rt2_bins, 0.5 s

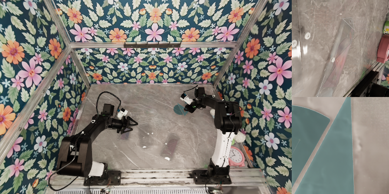R 471 -259 15, 32 33 -89, 71 -70 0, 24. L 256 138 143, 9 -86 -51, 8 -50 86, 69. Camera -117 62 902, 62 0 -78, -1 -100 -1

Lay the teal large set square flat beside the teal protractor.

0 128 128 128 130 129 128 225 128 128 128 128 128 128 63
